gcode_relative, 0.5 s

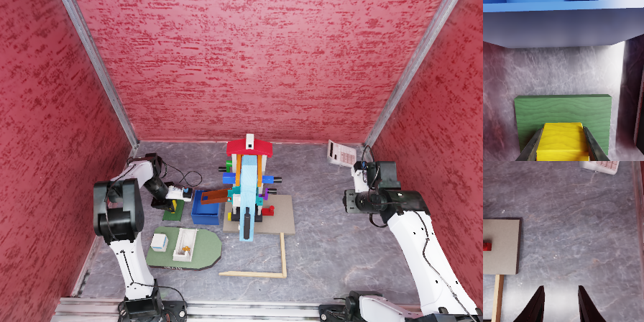R 288 -307 225, 52 0 -85, 0 -100 0, 33. L 364 313 41, -2 -26 -97, -100 3 2, 40. Camera -122 37 898, 65 1 -76, 2 -100 1

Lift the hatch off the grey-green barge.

T1 G91 G1 X0.0 Y0.0 Z0.0 A0.0 B0.0 C0.0 S33.1
T2 G91 G1 X-0.6 Y0.2 Z-0.2 A0.0 B0.0 C0.0 S0.0
